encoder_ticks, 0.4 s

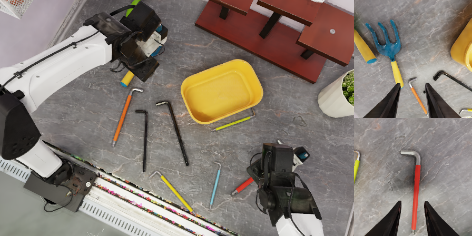R joints 21 79 43 -40 16 46, 257 -248 60, 31 -16 -94, -46 -89 0, 45. L joints -15 107 85 -56 0 1, 384 204 101, 18 -6 -98, -28 -96 1, 51. Camera 161 -3 752, 19 8 -98, 42 -91 1
2292,2942,2535,1594,2229,2575,45,1877,3267,3013,1413,2051,2060,51

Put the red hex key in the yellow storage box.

2320,2915,2480,1648,2309,2616,45,1958,3238,2898,1545,2039,2043,52
